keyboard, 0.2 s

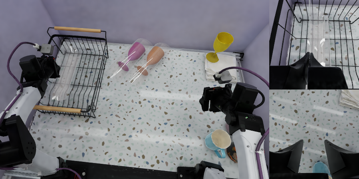R 312 684 291, -14 66 74, 99 1 17, 56. L -388 721 482, 5 48 88, 100 1 -6, 1. Camera 867, 0 90 44, 100 0 0

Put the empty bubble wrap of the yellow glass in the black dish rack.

L> f4 x1
